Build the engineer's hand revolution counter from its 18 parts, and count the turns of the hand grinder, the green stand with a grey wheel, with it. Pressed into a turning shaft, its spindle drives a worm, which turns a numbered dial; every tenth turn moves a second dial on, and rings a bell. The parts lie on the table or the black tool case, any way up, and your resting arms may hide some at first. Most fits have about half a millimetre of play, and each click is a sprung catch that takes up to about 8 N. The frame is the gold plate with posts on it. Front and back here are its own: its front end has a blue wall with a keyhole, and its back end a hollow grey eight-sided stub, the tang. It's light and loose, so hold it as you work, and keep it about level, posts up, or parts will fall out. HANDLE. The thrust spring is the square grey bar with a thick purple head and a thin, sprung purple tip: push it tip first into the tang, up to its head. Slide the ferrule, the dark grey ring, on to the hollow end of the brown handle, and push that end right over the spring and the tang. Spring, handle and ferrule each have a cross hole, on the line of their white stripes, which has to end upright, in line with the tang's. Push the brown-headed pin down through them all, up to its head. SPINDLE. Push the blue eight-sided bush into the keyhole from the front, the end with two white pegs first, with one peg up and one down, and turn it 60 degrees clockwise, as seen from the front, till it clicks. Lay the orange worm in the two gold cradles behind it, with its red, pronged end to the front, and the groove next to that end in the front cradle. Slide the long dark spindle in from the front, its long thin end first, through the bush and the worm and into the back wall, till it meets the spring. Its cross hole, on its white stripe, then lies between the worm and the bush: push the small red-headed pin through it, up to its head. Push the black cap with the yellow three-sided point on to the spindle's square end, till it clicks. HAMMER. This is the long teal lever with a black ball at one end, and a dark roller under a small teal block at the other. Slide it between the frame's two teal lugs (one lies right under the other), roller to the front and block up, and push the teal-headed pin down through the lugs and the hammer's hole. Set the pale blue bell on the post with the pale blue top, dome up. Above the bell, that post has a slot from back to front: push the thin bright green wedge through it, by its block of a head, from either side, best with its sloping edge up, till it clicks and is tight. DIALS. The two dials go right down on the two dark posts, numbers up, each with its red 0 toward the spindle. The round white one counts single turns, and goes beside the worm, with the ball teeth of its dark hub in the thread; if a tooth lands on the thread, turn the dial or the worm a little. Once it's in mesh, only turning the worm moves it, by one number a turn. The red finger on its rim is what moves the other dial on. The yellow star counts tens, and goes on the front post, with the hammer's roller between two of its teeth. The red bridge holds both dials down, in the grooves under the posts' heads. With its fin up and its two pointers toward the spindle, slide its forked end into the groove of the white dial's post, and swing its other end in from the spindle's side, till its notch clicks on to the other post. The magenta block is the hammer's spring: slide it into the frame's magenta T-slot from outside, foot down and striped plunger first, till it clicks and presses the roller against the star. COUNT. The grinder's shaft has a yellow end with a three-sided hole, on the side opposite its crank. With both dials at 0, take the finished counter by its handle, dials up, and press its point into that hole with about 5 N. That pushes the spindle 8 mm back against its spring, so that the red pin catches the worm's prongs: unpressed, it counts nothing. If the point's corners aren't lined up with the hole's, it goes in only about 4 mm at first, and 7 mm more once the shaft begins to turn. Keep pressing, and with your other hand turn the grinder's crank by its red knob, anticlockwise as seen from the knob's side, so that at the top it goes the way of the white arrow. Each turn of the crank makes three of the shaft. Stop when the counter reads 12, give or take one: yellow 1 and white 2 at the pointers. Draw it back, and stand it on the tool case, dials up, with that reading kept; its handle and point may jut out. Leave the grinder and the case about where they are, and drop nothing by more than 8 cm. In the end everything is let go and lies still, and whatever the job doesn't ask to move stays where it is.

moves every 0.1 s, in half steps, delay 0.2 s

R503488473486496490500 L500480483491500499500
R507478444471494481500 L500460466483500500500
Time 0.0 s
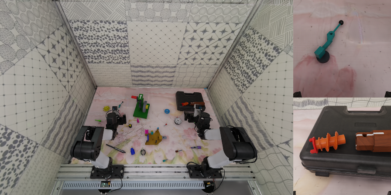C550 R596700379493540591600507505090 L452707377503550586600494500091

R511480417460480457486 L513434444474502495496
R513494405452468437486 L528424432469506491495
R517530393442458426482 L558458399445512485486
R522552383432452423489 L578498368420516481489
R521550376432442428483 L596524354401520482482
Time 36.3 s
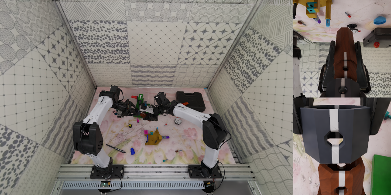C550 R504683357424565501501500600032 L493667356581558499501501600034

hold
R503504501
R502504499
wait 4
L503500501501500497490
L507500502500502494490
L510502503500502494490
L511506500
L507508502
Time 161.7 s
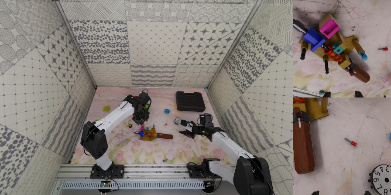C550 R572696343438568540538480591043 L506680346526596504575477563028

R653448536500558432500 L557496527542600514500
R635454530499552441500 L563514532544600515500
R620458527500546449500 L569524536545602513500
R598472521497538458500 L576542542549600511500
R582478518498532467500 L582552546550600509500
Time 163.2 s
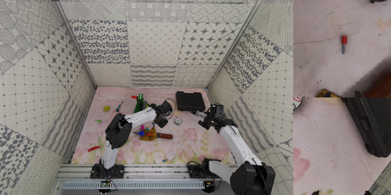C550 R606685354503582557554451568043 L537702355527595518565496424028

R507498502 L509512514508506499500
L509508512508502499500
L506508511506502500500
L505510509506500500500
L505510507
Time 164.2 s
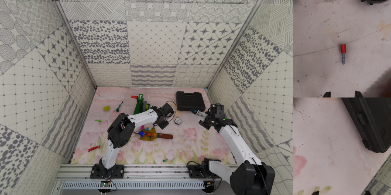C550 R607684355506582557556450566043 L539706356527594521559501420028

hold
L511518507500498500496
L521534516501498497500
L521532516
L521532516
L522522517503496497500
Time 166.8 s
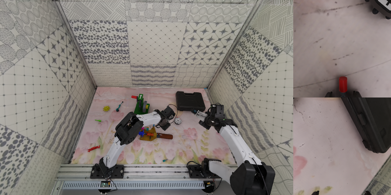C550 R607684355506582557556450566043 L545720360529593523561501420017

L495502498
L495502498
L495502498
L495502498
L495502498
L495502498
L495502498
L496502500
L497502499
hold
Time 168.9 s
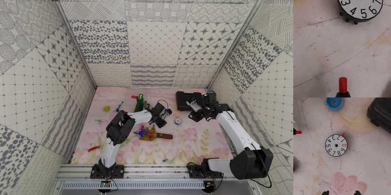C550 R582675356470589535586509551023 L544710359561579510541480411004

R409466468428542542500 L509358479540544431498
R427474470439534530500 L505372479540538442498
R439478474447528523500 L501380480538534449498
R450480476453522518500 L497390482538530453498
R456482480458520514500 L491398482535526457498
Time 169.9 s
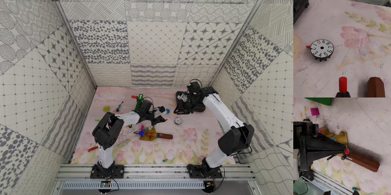C550 R556665356445583500583555500020 L541691356590543499505486401004

R494498485490500502500 L505434496520508480498
R495498487492500501500 L503442497517508483498
R495498487492498501500 L502462499512504487498
R496498491 L502484499506502493498
R496498495 L500500500
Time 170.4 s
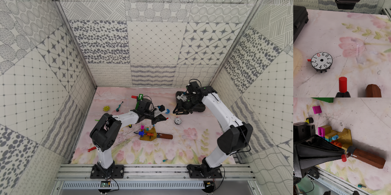C550 R555664355444583498582556495020 L542683355593536498500493400004

L500504500
L500506500
L500506500
L500506500
L501504502
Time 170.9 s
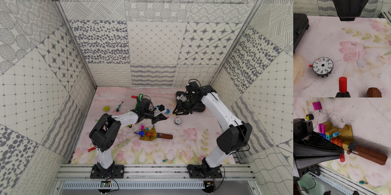C550 R554664354443582495582556494020 L542682355594534498499496400004

hold
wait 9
R491520504501502502510
R479540506502502506510
R481540505502502506506
R478536504
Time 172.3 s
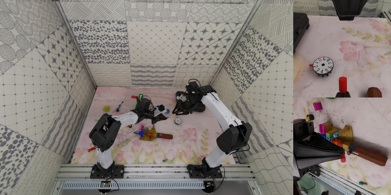C550 R553665354443582495582557495027 L542682355594534498500496400004

R477524507504504505500
R476526505504504505500
R479524502
R484520502
R487514501
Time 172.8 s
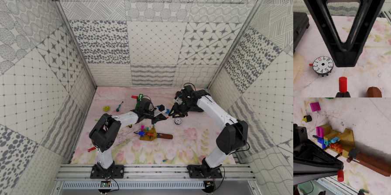C550 R549673354442581495581558496030 L542682355594534498500495400004

R489512500
R490512497
R490512497
R490514497
R495510498
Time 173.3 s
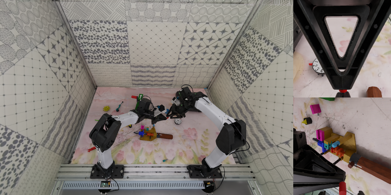C550 R546676355441581495581559496030 L542682355594534498500495400004

R499506498
R501504497
R503504497
R502504495
R502504495
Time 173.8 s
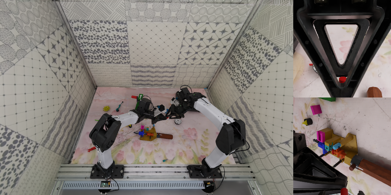C550 R545677355441580496580559496030 L542682355594534498500495400004

R502502495
R502496499
R502494499
R502492499
R502494499
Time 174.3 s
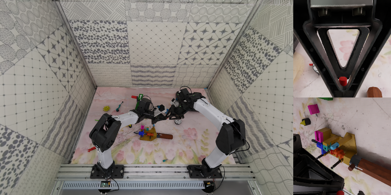C550 R545679354441580496581559494030 L542682355594534498500495400004

hold
hold
R503504501
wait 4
R502502499499498498469
R502502499497498499469
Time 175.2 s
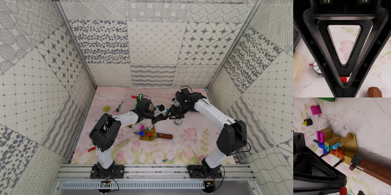C550 R545677354440580497580559495030 L542682355594534498500495400004

R500502500497498499489
R497500499498498501494
R497500499498498501494
R497500499498498501494
hold
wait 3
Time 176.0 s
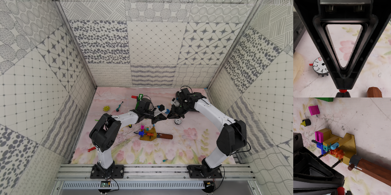C550 R546678354441581497581558495006 L542682355594534498500495400004

hold
hold
L500500500500500500514
L500500500500500500512
L500500500500500500509
hold
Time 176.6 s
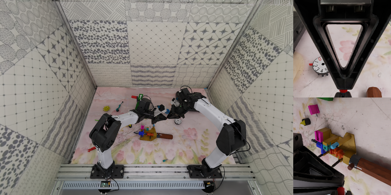C550 R545678354441581496581558495006 L542682355594534498500495400010

R500500504
R500500504
R500500504
R500500504
R500500504 L478496504501498502500
R500500504 L455490506500496504500
L439492502502472512500
L427488494507448519500
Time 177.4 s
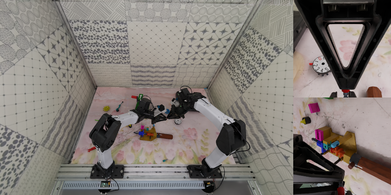C550 R545678354441581495581559495006 L541683356594535498501494400015

L431494466512426525500
L442500460513412529500
L447514456514404531500
L439528463514396531500
R478508487511476483494 L424538469515390533500
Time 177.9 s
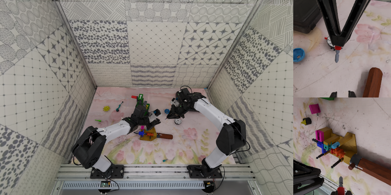C550 R545678354441581496581559495006 L530683348583548529532502405015

R453514473523450464494 L411546470515384533500
R431522464530428454494 L402550467517384534500
R429530461533420451494 L394552463521384537500
R442544464531420452494 L396552463521392539500
R447550469531422452494 L407538463526400535500
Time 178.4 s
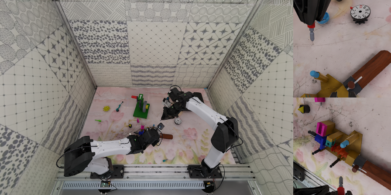C550 R533678350453588491585548522007 L525690333544559568573520434015

R453552471530424456494 L417522467528412528500
R456552474529428459494 L421518468526422524500
R467548480525438465494 L425512473523436521500
R473544487522444468494 L433506476520448520500
R483538489520454473494 L439498480519458521500
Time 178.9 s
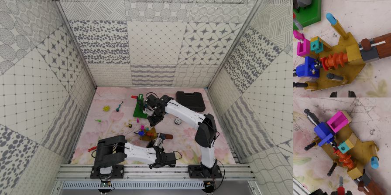C550 R516687343479597491569522569007 L518702322493558581589540479015

R486534492517458477494 L446496482517464521500
R491530493515464477494 L454500481513470523500
R490528495514468480494 L461506481511474524500
R496526495511474483494 L465498486508484521500
R499524496509478484494 L464490490505490518500
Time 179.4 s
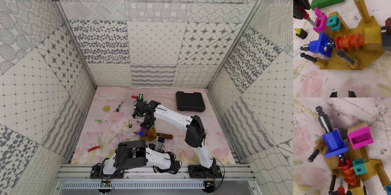C550 R508694340491600497549507587007 L515707318469552580588546504015

R502524499508484486494 L466480496504496516500
R501526504507488489494 L471480498504498516500
R509530501503492490494 L474480499504500516500
R511534502503494492494 L476482498504500516500
R513530501501496491494 L478484498501500515500
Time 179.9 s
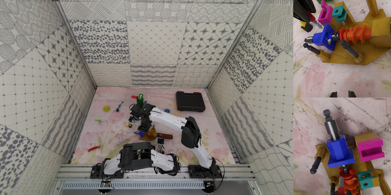C550 R505698339496600500540502592007 L513709316463550578587548510015

R516524498501496491494 L482486498502502512500
R513512499502496493494 L487490501502502510500
R513512499502496493494 L492494501500502506500
R515512499502498493494 L494496502
R516512498501498491494 L496498501
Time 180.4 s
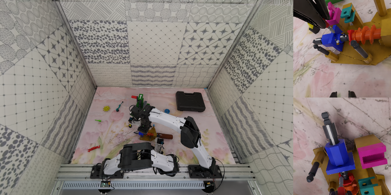C550 R505701339496600501539501592007 L511707316461547579584553511015

R515508499502498493494
R510504498
R507502497
R504500499
R500494500 L503498503
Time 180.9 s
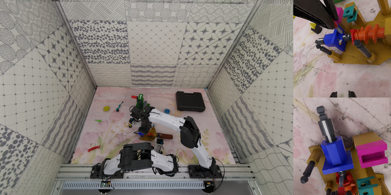C550 R506703339499600501538499593007 L510707316460547579584554511015

R500494500 L503498503
R500496500
R498496501
R498496501
R498496501
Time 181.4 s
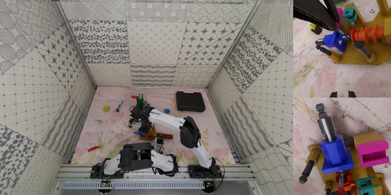C550 R507703339500600501537499593007 L510707316460546579583555510015

R498496501
R498496501
R498496501
R498496501
R498496501
R498496501
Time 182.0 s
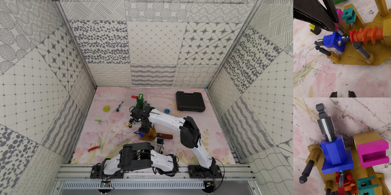C550 R507703339500600501537499593007 L510707316461547579584554510015

R498496501
R498496501
R498496501
R500500500
R501502502499500498494
R503506501
R503508501
R502510499
R502510499
R502510499
R502510499
R502510499
R502510499
R502510499
R502510499
R502510499
R502510499
R502508499
R502506499
hold
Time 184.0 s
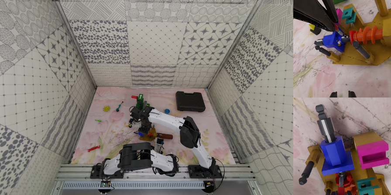C550 R506703339500600501537499593007 L510707316461547579584553510015

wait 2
R503504501
R503506501
R502508499
R504510499
R503512501
R501512502
R499508503
R501506502
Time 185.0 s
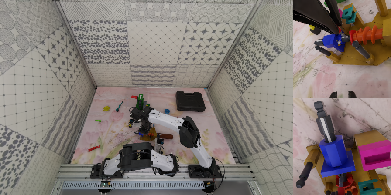C550 R507705339501600501537499593007 L510707316461547579584553510015

R501506502
R501506502
R501504502
R501504502
hold
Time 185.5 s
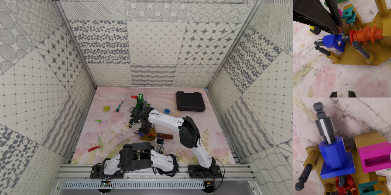C550 R507705339501600501537499593007 L510707316461547579584553510015

hold
hold
R500510500
R501518502501502502494
R499524503
R498524501
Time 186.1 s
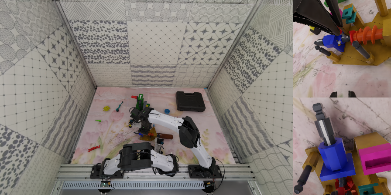C550 R507706339500600501537499593007 L510707316461547579584553510015

R497518499498500501494
R503520497497500497494
R506522493496500495494
R508530493493500494494
R512536491493500492494
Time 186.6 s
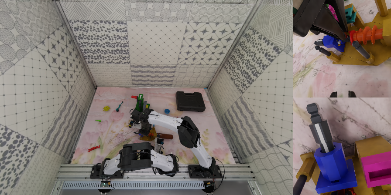C550 R507710339500600501537499593007 L510707316461547579584553510015

R515542488492500490494
R516550485491500486494
R520556484490500485494
R520556484488500485494
R520556486489502487494
R520554486489500487494
R520556484490500485494
R515540488492500490494
R508526493495500493494
R503512497497500497494
R497498499499500503494
hold
hold
hold
hold
R497500499500502500515
R497502499500502500515
R497500499498502501512
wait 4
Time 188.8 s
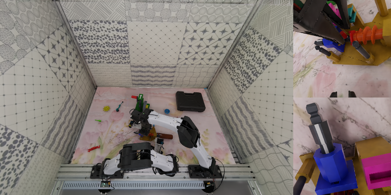C550 R507710339501600501537499593020 L510707316461547579584553510015

hold
R503474497498500501500
R508450493497500499500
R511426494494498502500
R514410491494498507500
R525392488487498518506
R537372486484498525506
R544342487483496541508
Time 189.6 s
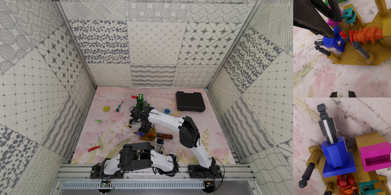C550 R507704339500600498537501593022 L510707316461547579584553510015

R546326487485496551506
R556324483488490569512
R564336478489486579509
R580370480501482594516
R579394489518480609512
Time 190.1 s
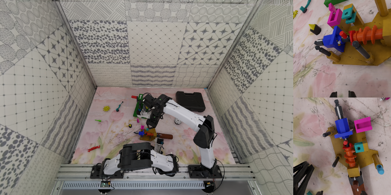C550 R517678339474596489537520591038 L510707316461547579584553510015

R582456490536480611513 L477468517481482484507
R574496498552480609507 L454436537459466466507
R559540503562480596500 L438414556443452447511
R549558509571482584500 L437414560438446438507
R539566513572486571500 L445446553435452437511
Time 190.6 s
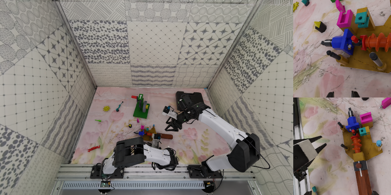C550 R542676335429570493524534591058 L506700321458558570588546515023

R537568512570488559500 L460470547433456438508
R525548514565490546500 L467486549435458431511
R516536515557490536500 L478488553439456425508
R511530513550490530500 L482500558442456421508
R512532510544492526500 L488510564447456417500
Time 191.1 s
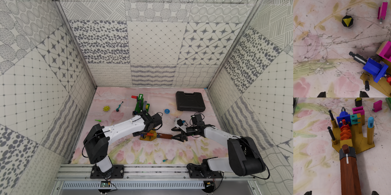C550 R554699333410544506516520597058 L488687335468591525588519543040

R513530506538494522500 L488528569450458420500
R510526505535496519500 L487546573451458422500
R510522503530496516500 L493554571458464430500
R510524498523498515500 L495552566466468438500
R508510499520496514500 L504542554477476451500
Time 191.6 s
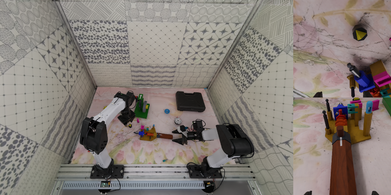C550 R557711333406533511515510598058 L474692349507599487569504573046

R504494499519496510500 L510536548484480459500
R498482501518496508500 L507532542487484466500
R498480501514496508500 L501532542489482470500
R499482498511496507500 L503524535493488477500
R498484494509496507500 L509514524497492482500
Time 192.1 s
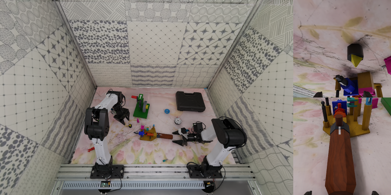C550 R558716334405530512515505599058 L470701356532591474555504583046

R499486496507498506500 L518504519501498487500
R499488496 L520500518502498489500
R500492500 L515502518503498490500
R501494502 L515502518503498490500
L514504514502500493500
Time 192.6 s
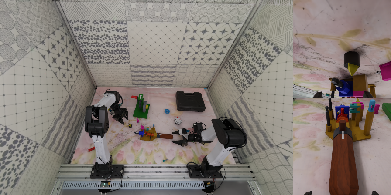C550 R558714333404526512513502599058 L468703358538589473552504586046

L509506512
L505504507
L503502503
hold
hold
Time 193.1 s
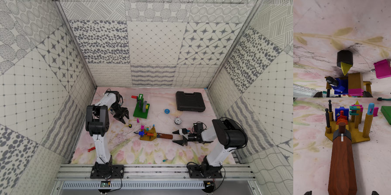C550 R558713333404526512513501599058 L470704360541587474551502586046

hold
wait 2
R478500504 L505520496
R458500507 L511540494499502498500
R461500510 L510540492
R460506519 L514544491
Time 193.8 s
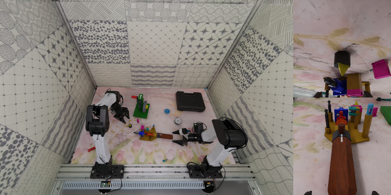C550 R557713333404525512513501599058 L470705360541588475552501586046

R465510526503506497500 L514542492
R465514522502506495500 L515540490
R467514519502506495500 L514538492
R474512521503508497500 L511532494
R479514519503508497500 L511530494
